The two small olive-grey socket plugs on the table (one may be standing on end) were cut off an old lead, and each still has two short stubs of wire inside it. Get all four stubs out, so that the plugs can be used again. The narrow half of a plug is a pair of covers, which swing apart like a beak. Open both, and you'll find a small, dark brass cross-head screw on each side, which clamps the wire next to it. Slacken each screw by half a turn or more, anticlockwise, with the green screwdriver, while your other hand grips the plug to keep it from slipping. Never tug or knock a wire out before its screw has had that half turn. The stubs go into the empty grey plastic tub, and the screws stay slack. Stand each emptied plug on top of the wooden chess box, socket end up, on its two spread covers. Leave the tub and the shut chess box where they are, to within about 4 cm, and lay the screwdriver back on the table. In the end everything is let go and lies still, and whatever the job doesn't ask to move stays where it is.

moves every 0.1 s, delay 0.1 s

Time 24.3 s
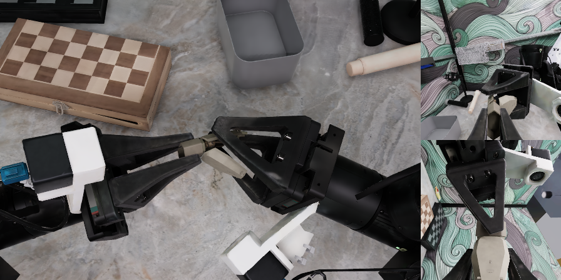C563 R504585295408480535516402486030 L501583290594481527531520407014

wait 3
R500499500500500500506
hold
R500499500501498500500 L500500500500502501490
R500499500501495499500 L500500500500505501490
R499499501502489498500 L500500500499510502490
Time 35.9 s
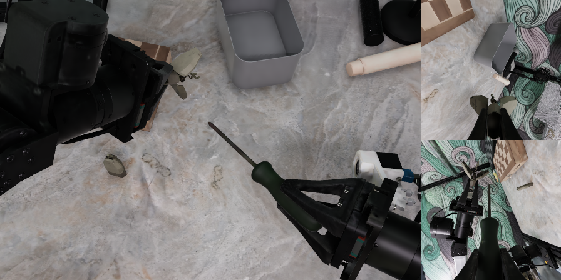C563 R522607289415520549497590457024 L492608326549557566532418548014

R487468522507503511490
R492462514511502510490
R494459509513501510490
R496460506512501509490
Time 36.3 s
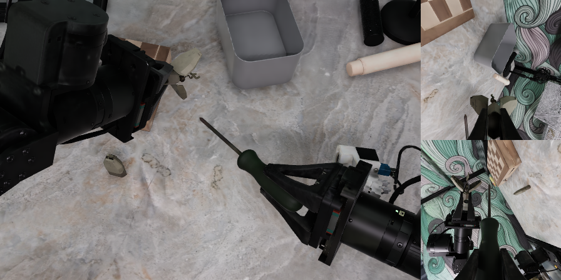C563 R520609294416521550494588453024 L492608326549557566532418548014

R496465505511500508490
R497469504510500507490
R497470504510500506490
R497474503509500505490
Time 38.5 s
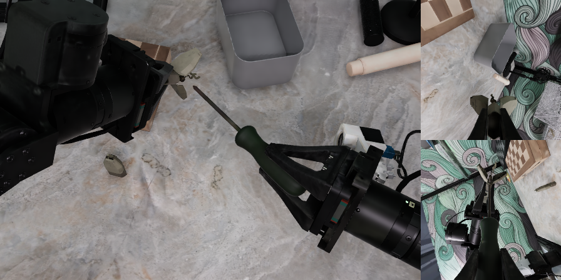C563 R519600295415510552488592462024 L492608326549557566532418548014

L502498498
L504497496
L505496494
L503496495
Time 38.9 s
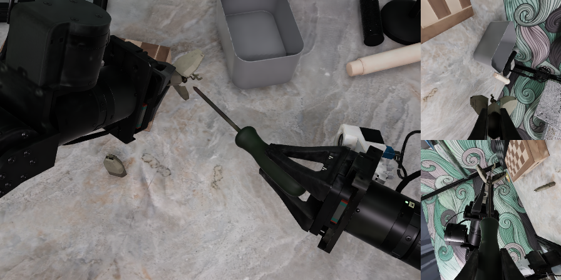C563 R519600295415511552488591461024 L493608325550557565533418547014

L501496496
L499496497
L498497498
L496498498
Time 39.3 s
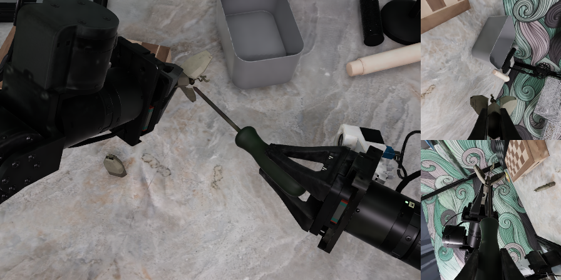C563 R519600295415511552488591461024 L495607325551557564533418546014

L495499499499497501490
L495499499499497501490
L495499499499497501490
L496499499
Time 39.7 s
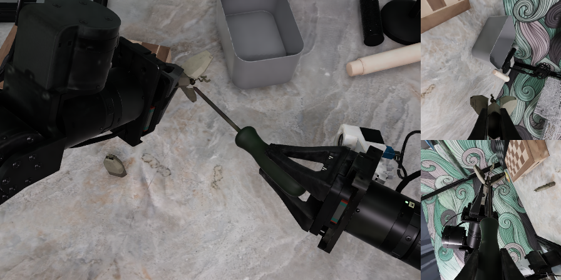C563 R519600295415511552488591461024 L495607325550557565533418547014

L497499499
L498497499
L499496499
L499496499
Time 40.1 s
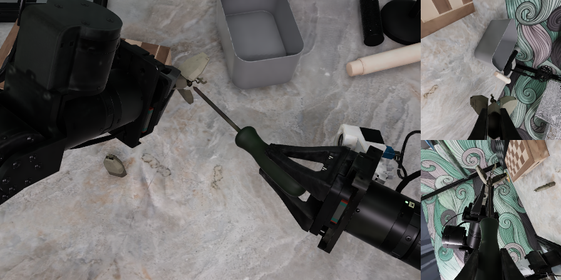C563 R519600295415511552488591461024 L494608324549559565533419549014

L500496500
hold
hold
hold
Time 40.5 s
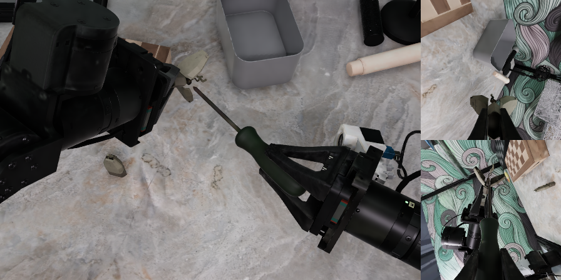C563 R519600295415511552488591461024 L494606324549558565532418548014

hold
L500501500
L501501499
hold
L501502499
L501502499
L501502499
L501502499
L501502499
L500502499
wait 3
L499502500
L499502500
L499502499
L499502499
hold
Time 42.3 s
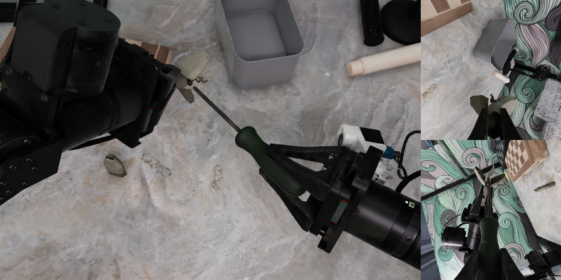C563 R519600295415511552488591461024 L494607324549558565532418548014

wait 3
L505500497499503498490
L509500493498506497490
L513500490497508496490
L514500488497508497490
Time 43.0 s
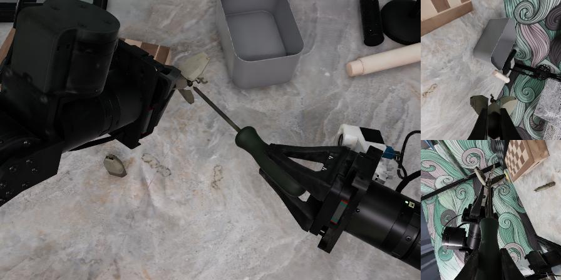C563 R519600295415511552488591461024 L495607323551557564532418548014

R500501500 L515500487498508497490
R500501501 L515500487498508497490
R501501501500501500490 L517500485498509497490
R501501501 L520500483497510497490
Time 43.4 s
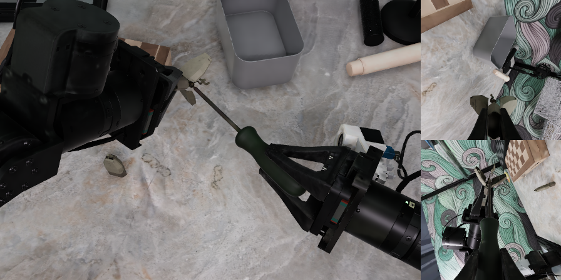C563 R519600295415510552488591461024 L495607323551557565532418547014

R501501502 L522500481497511497490
R501502502499502500490 L523500480497511497490
R501502502 L523500480497512497490
R501502502 L522500480496512496490
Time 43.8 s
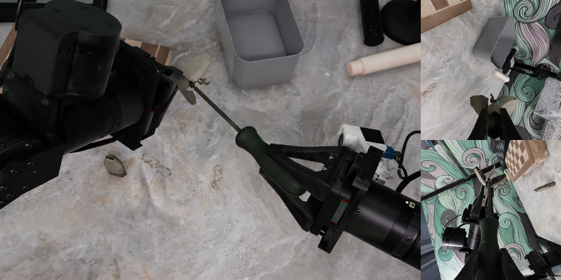C563 R519600295415511552488591461024 L495607323550557565532418547014

R501502502 L522500480496512496490
R502502502 L523500480496512496490
R502502502 L522500480496512496490
R501502502 L522500480496512496490
R501501502 L522500481496512496490
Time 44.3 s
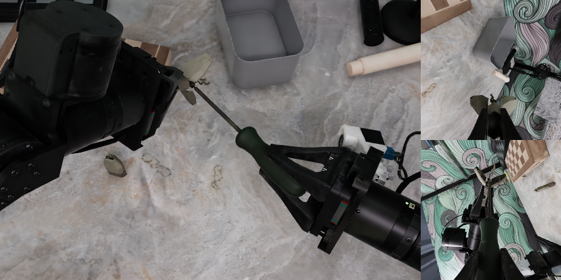C563 R519600295415510552488591462024 L495607323550557565533418547014

R501501503 L522500481496512496490
R501502504 L521500481496512496490
R500502505 L521500481496512496490
R500502506499502499490 L522500481496512496490
R500501507 L521500481496512496490
R500500507502502497490 L521500481496512496490
R500499507504501495490 L522500481496512496490
R501499507508500489490 L522500480496512496490
R501498507510498485490 L522500480496513496490
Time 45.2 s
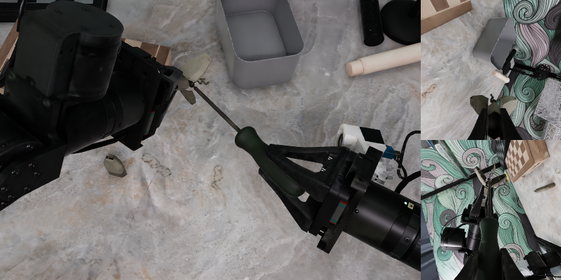C563 R518600295415511552490593464024 L495607323549557566533418547014

R500498506514496479490 L522500480496513496490
R500498506517495476490 L523500480496513495490
R501498506520494472490 L523500480496513495490
R501497506522493470490 L523500479495513495490
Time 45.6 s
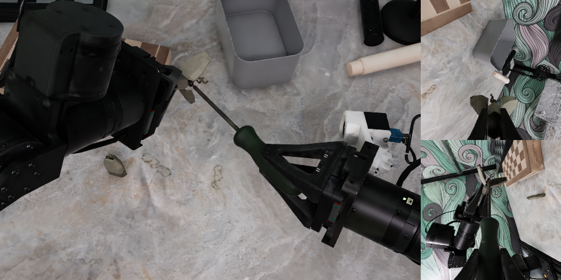C563 R518600295416521550511597478024 L495607324548557567532418547014

R501497505523492469490 L523500479495513495490
R501497505524492468490 L524500479495514495490
R501497505524492468490 L524500479495514495490
R502496506525492468490 L524500479495514495490
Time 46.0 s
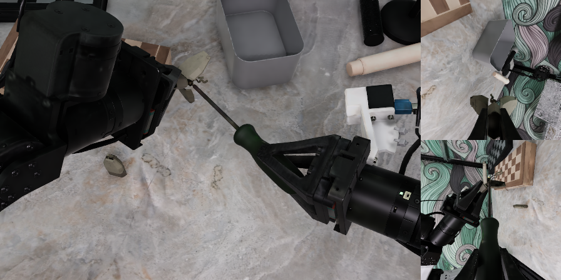C563 R518600295420535548539592499024 L494607324548557567532418547014

R502496506525492468490 L524500478495514495490
R501496506526492468490 L524500479495514495490
R501495506526492468490 L524500479495514495490
R501494507525491468490 L524500478495514495490
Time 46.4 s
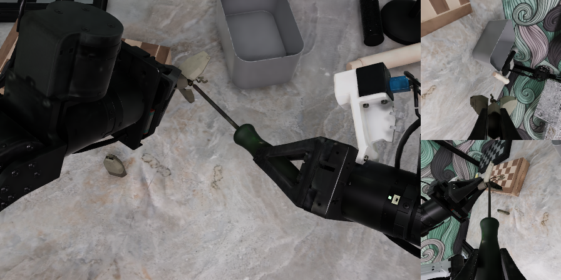C563 R518601295428547551564573523024 L494607324548557567532418547014

R500494507525491469490 L524500479495514495490
R500494507525491469490 L524500479495514495490
R499493506525491470490 L524500478495514495490
R499492507525491470490 L524500479495514495490
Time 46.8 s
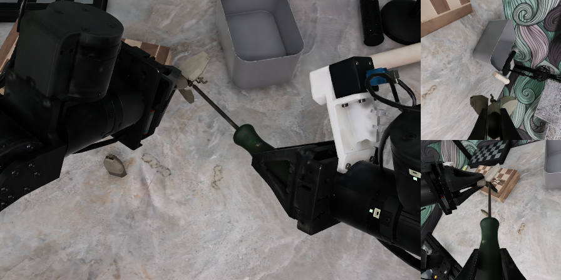C563 R518601295439556556579543543024 L494607324548557566533418547014

R498492507524491470490 L524499479495514495490
R498492507524491470490 L525499479496514495490
R497491507524491470490 L525498480496514494490
R497491507524490471490 L525498480496514494490
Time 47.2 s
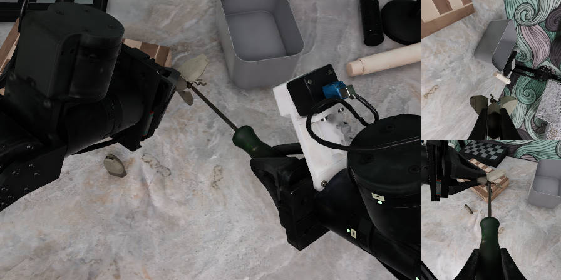C563 R518602295451559564582506557024 L494608323548558566533419548014

R496491507524490471490 L525496480496514494490
R495491507524491471490 L526495480496514494490
R495492507523491471490 L526495481497514494490
R494492507523491472490 L526494481497514493490
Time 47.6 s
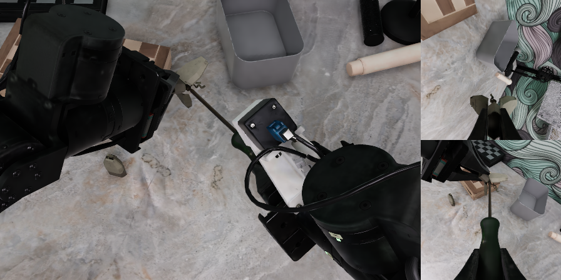C563 R519603295463557573572468562024 L494609323547559566534419548014

R494491507522491472490 L527493481497514493490
R493492507523491472490 L527493481497514493490
R493493506523491473490 L527493481497514493490
R492494506523491473490 L527493481497514493490
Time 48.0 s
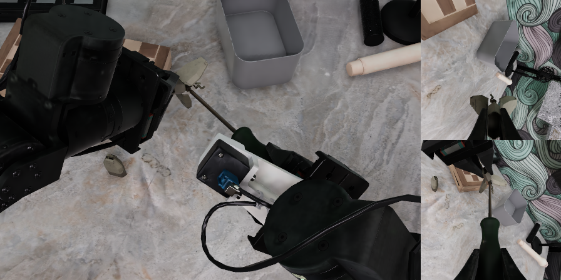C563 R519602296472551582550435557024 L494609323547559566534419548014

R492495506522491474490 L527493481497514493490
R491495506522490474490 L527493481497514493490
R491496506522490474490 L527493481497514493490
R490496505522490474490 L527493481497514493490
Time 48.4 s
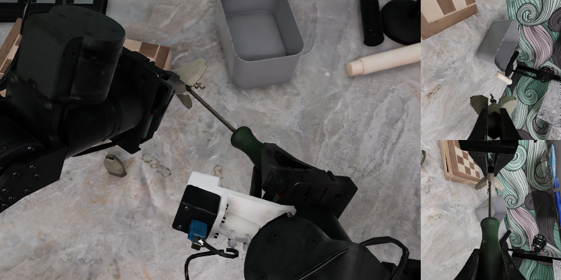C563 R519602296477539589522413544024 L494609323547559566534419548014

R490496504521490473490 L526493482497514493490
R490496504521490472490 L526493482497514493490
R491497504521490472490 L526493482497514493490
R490497503521489472490 L526494482497514493490
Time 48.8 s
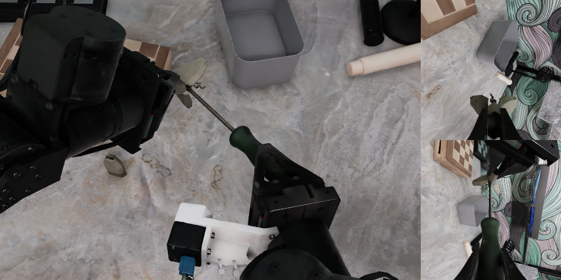C563 R519602296478524595493403523024 L494609323547559566534419548014

R490498503519489473490 L527494481497514493490
R491498503518490473490 L527494481497515493490
R491498502515491477490 L527494481496515493490
R491500502512492480490 L527495480496515493490
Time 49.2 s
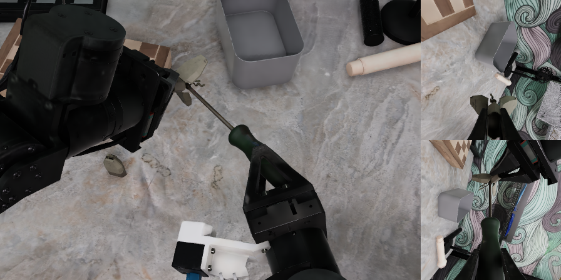C563 R519601297476512596468405504024 L494608324547558567533419548014

R491500502507493486490 L527496479496515493490
R491501502504494491490 L526496479495515493490
R491502502501495495490 L526497479495515494490
R491504502500495497490 L526497479495515494490
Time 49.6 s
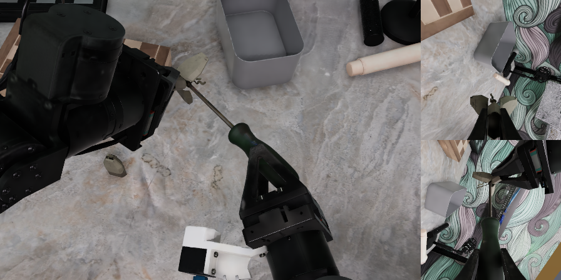C563 R519600297475508597458409496024 L494608324547557567533418547014

R491504501499495499490 L526498478495515494490
R491504501499495499490 L526498478495515494490
R491504501499495499490 L526498478495515494490
R491504501499495499490 L526498478495515494490
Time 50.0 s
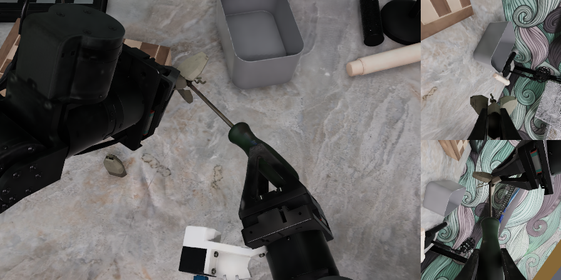C563 R519600297475507597458410496024 L494607324547557567533418547014

R492504501498495500490 L522499482495513495490
R492505501498495500490 L518499485495512495490
R496503496498495500490 L511499491496509496490
R499502491498495500490 L504500498497506497490
R505500484495496505490 L500500502498504498490
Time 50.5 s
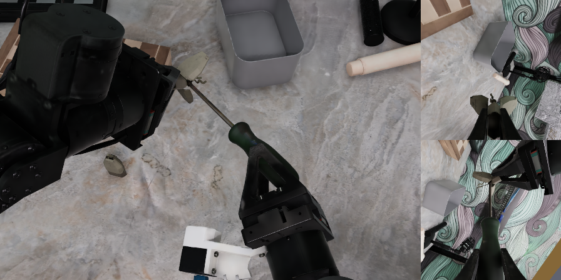C563 R519600297475507597457410496024 L494607324548557566532418547014

R511498479491499509490 L494501507499500500490
R513497475483502521490 L491501509503503504490
R514497475477505530490 L490500510506506508490
R516499485470508540490 L492500509515518518490
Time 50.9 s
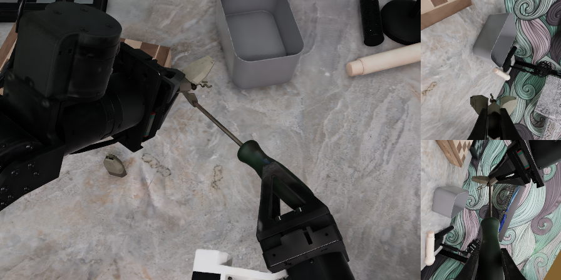C563 R521597289471514595474404506024 L495607323551557564535418545014

R519506492466509547490 L494499506523529526490
R518513497462508553490 L496499505531538532490
R514513500459507559490 L496499504536543534490
R508509500458507563490 L497498503540546535490
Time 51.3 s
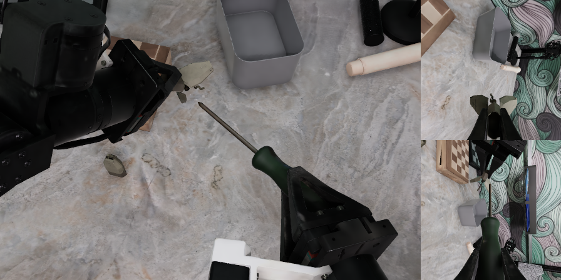C563 R526597288469529591524410537024 L494607324557556560564424510014

R502505499458506566490 L498499502542547535490
R497502496457504567490 L499498502545548534490
R495500495457503568490 L499498502547548532490
R493501494456502566490 L499499502549547531490
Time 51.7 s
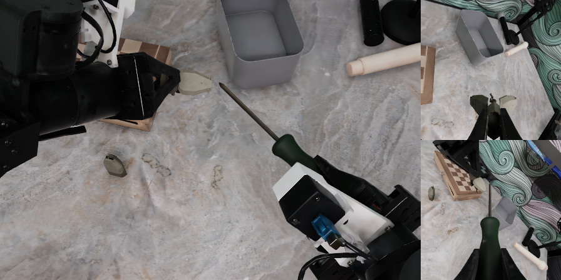C563 R530597291456537582573462556024 L493606324565554553576456452014

R491504493455500564490 L500501501550546530490
R489503492455498563490 L501502501552545529490
R488500491455496562490 L500502502553545527490
R487496490455494561490 L500503503554544526490
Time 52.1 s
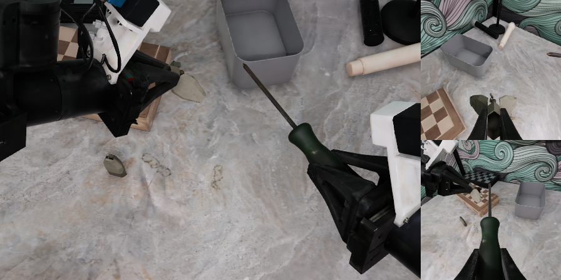C563 R533598293441536572581533549024 L493604324573549547550508414014

R487492489456492560490 L500505503555543525490
R486489488456490557490 L501505502556542523490
R487486488457488555490 L500505501558541521490
R488484489457486551490 L499505501550535517490
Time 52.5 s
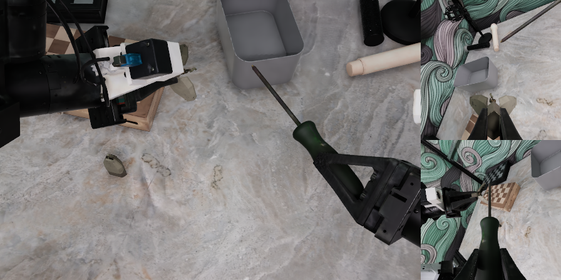C563 R533598294425527560548586520024 L493603325580544541506561421014

R490485490456484548490 L499506501542529514490
R491486490457483543490 L499507502527519509490
R492486490459481539490 L499508502515512505490
R487486493469483529490 L498508503506506502490
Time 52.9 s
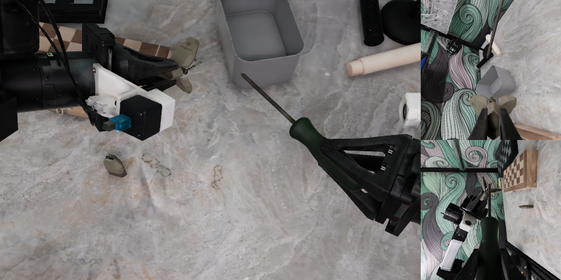C563 R533597296412515545506598480024 L494602324584540536483584449014

R484488497479485520490 L497510504501503501490
R480490502489489512490 L496511504
R479494505495492507490 L496512504
R482492506500495504490 L496510503497501501490
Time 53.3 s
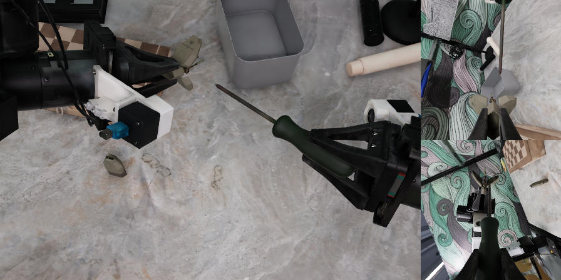C563 R528598298406510534495591459024 L494603325585539536481585451014

R486492508502498503490 L498506501
R493489506503499502490 L499502500
R496488504503499502490
R498487502503499502490
